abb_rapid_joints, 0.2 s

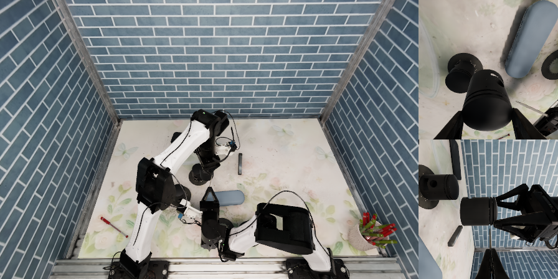R joints 79 123 52 74 80 -94, 242 58 140, 100 -2 0, 0 2 100, 2. L joints -35 126 127 -92 0 34, 339 68 162, -2 1 -100, -94 -35 1, 56. Camera -130 62 889, 64 0 -77, -1 -100 0
T_ROB_R: MoveAbsJ [79.1,122.8,51.8,73.6,79.6,-93.5], vmax, fine, tool0;
T_ROB_R: g_MoveTo 1.7;
T_ROB_L: MoveAbsJ [-35.2,125.9,126.7,-91.9,0.1,34.3], vmax, fine, tool0;
T_ROB_L: g_MoveTo 56.1;

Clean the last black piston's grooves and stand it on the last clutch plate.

T_ROB_R: MoveAbsJ [78.2,122.6,51.6,73.1,77.5,-93.1], vmax, fine, tool0;
T_ROB_R: g_MoveTo 0.0;
T_ROB_L: MoveAbsJ [-35.0,126.0,127.0,-92.0,0.1,30.2], vmax, fine, tool0;
T_ROB_L: g_MoveTo 15.0;
